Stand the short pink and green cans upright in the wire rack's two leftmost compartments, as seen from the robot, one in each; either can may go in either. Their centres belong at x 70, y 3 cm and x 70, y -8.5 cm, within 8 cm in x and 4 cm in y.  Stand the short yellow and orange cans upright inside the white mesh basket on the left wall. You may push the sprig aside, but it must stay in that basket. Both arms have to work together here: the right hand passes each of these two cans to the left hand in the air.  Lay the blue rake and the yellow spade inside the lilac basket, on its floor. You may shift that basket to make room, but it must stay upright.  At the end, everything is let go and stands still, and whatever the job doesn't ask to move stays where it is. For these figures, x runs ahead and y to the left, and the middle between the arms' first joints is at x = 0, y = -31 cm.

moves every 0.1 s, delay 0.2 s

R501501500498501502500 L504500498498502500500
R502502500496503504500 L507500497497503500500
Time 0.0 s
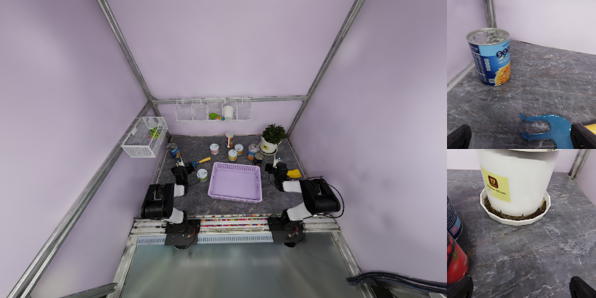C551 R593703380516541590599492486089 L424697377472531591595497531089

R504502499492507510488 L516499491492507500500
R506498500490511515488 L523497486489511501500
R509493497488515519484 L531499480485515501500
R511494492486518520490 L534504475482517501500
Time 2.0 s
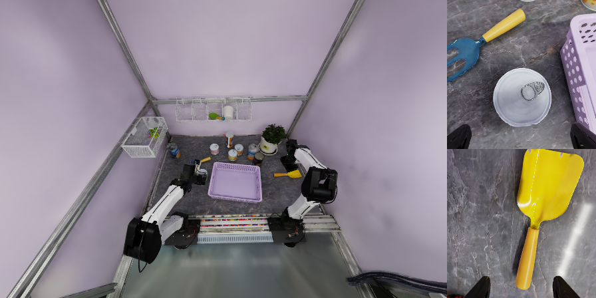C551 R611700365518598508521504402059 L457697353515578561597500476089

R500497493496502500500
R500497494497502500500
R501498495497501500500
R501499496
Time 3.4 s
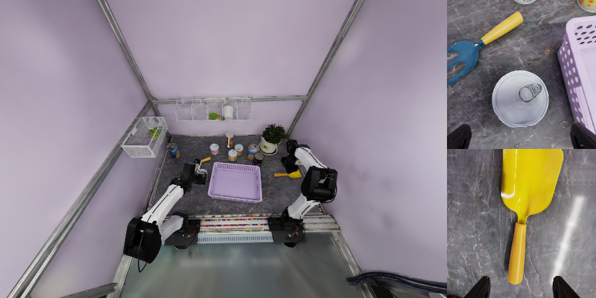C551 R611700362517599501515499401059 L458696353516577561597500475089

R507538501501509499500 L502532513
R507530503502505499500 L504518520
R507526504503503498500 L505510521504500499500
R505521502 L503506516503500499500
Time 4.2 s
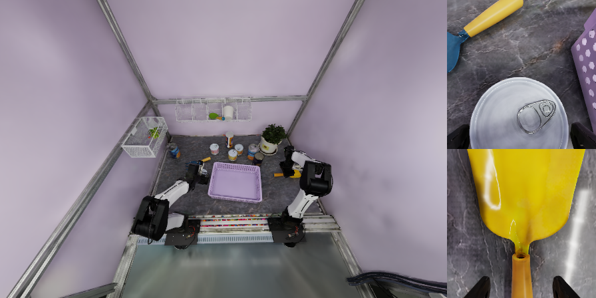C551 R614716363517599499503499400059 L459710359516579559597499474089

R501507496 L499499504
R501506496 L499500503
R501506495 L499500503
R501505496 L499500502
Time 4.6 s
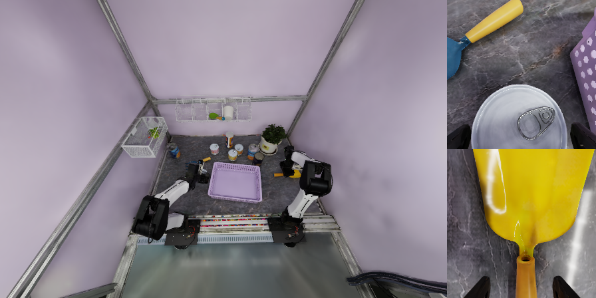C551 R614716364517598501503500400059 L460709360516579560597499474089

R501503498
hold
hold
hold
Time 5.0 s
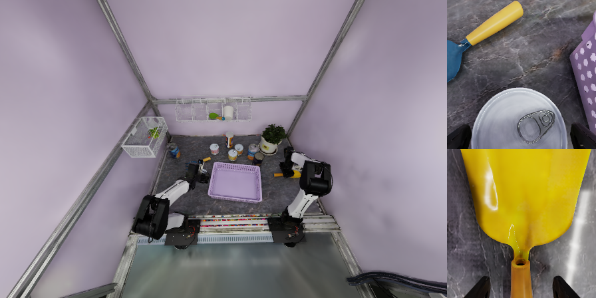C551 R614718363518598500503499400059 L460709360517578561597499474089

hold
hold
R500500499499500501460 L500501499500500500472
R499500499500500501460 L500501499500500500472
R499500499500500501468 L500501499500500500485
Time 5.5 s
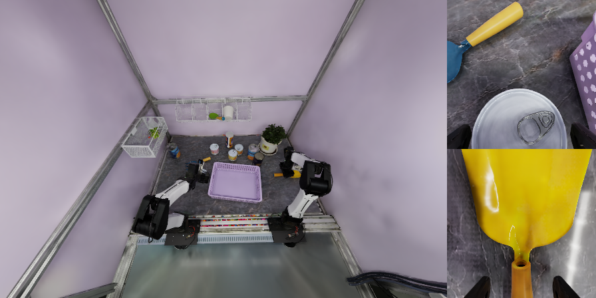C551 R614718363518598500503499400049 L460709361517578561597499474083

R499499500500499501489 L500501499500500500487
R499499500500499501491 L500501499500500500487
R499499500500499501491 L500501499500500500487
R499499500500500501492
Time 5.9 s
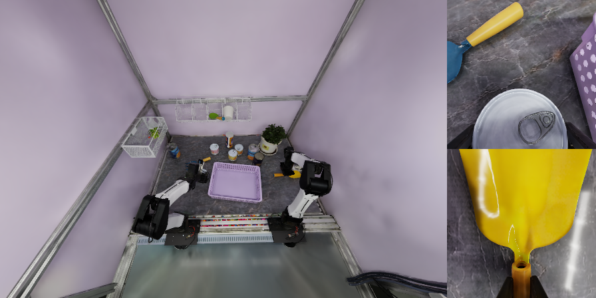C551 R615718363518598500502499400017 L460709361517578561597500474074

R495490500 L500493500
R492481501 L500485501
R480461500499490501490 L500462506501499500490
R470441503500481502490 L500439512503499500490
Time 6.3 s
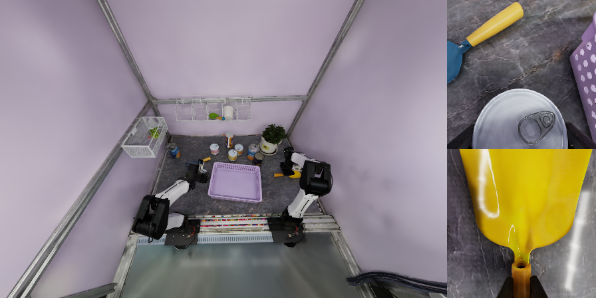C551 R615718363518598499502498400017 L460709361516578561597499474074

R460433503501467503490 L501420531511497499490
R458434499500456504490 L502412547517496498490
R458444489497450504490 L501416553519494498490
R459451484495447505490 L499423556519493499490
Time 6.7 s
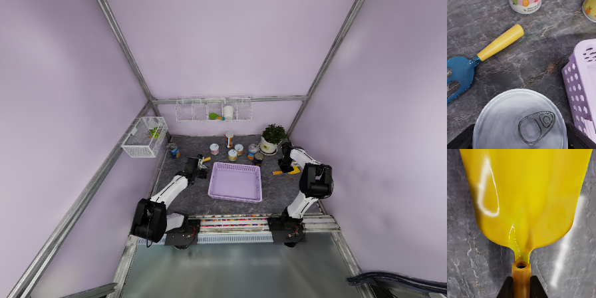C551 R606705364517599501521497402017 L461695365516577562597500475074

R459454483496445505490 L496425556519491499490
R459454484498444505490 L494421556521491498490
R459458486500443505490 L492413556523490497490
R459463487500442505490 L490408555525489497490
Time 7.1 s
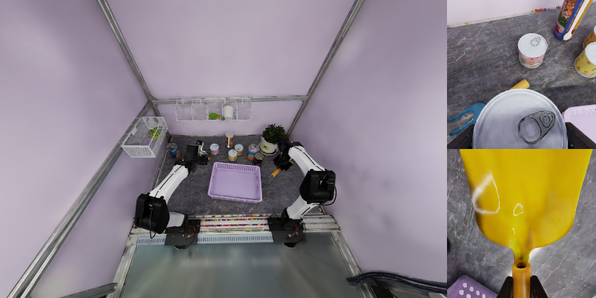C551 R595692360512599503566494425017 L462676381514567573598502479074

R459470490501442505490 L488404553526489497490
R458474493501443505490 L487402550527489496490
R456479496502443506490 L485401546527488496490
R455482499504443506490 L484400542528488495490
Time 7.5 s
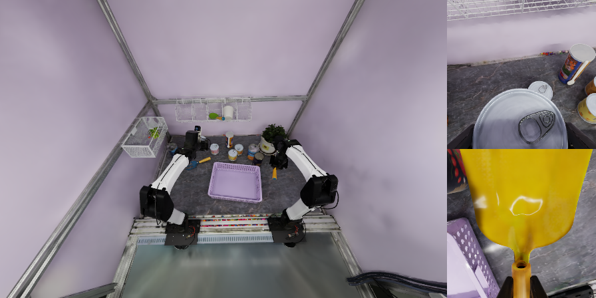C551 R583685357506600504596495471017 L461655397509553584599503487074

R453490502504443507490 L485414532525490496490
R451495505504443507490 L486427522522491496490
R448501508504443507490 L487446512517493497490
R445506510505442507490 L490457507514495497490
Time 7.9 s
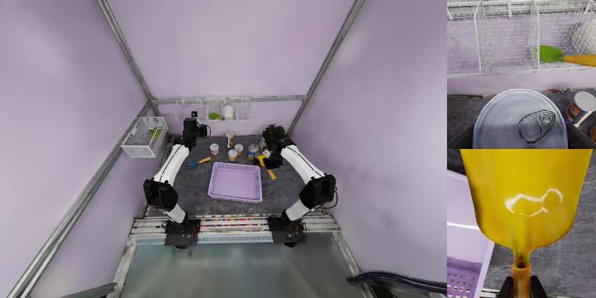C551 R571682355500600505597498525017 L459636409503538593600502496074

R442509509506442508490 L491462505512496498490
R440508509507443510490 L492462504512497498490
R440507507507444511490 L492462504512497498490
R441507506507446511490 L492462503512497498490
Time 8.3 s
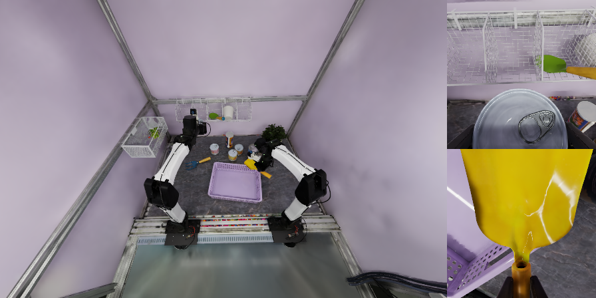C551 R555688355495600501564502577017 L459633411501535594600502498074

R450504505507456511490 L493465502512497498490
R459500504506465510490 L496473502509498498490
R472495505505478509490 L499484500506499499490
R480493505504487508490 L500491499503500499490
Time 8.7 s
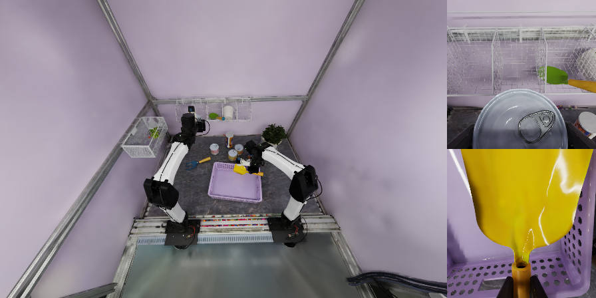C551 R543692355490600500528503596017 L457627412499529596600501501074

R484492504503493507490 L500495498
R485492504503495507490 L500498498
R485492503502496506490 L501499498
R486492503502497506490 L500499498
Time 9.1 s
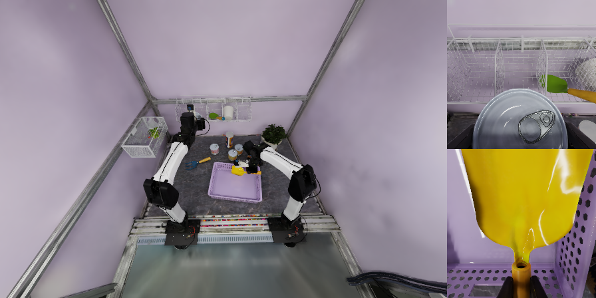C551 R541693355488599500516502599017 L457624413499525597600500501074

R487492502502497505490 L500499498
R491495501501498504490 L501499498
R495498500 L500499498
L500499498
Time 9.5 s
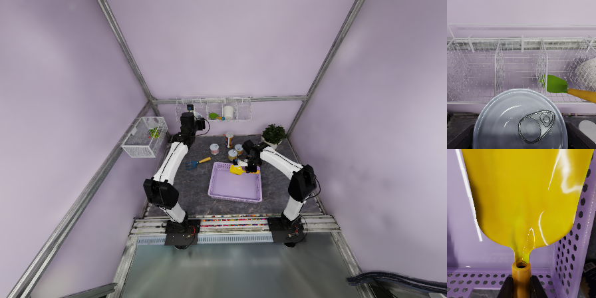C551 R538691356484599501513501599017 L457624413499525597600500501074

L500499498
L501499498
L501499498
hold
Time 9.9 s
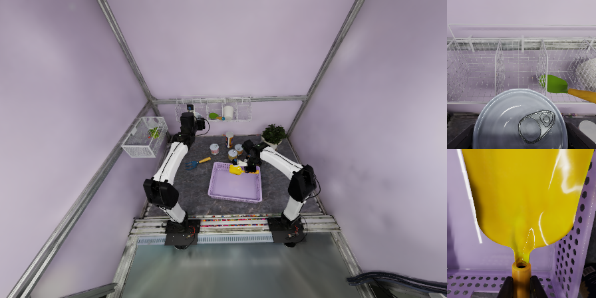C551 R537691356483598501512501599017 L456624413499525597600500502074

hold
L500502500
L500502500
L500502500
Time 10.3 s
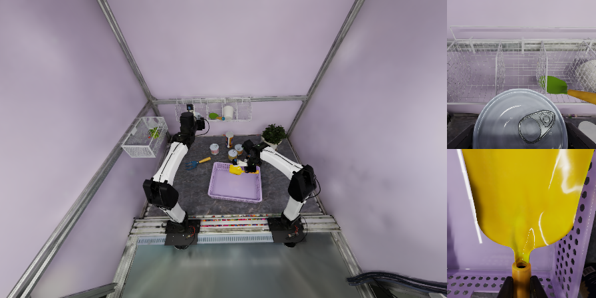C551 R537691356483598501512501599017 L456623412499524597600500502074

L500502500
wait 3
R500506501 L501500507
R499512502 L501498514501500500490
R498529502 L501495531503500500490
R499547500 L502498550503500500490
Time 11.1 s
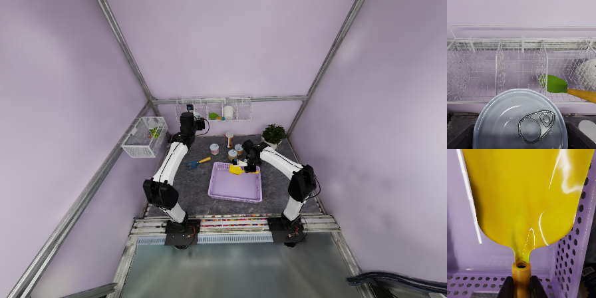C551 R537691357482598503512500599017 L456622412499524597600500501074

R500561497 L502509564502500501490
R499564498499501499490 L502518568501501502490
R498552500 L502528562
R497539502 L501531556
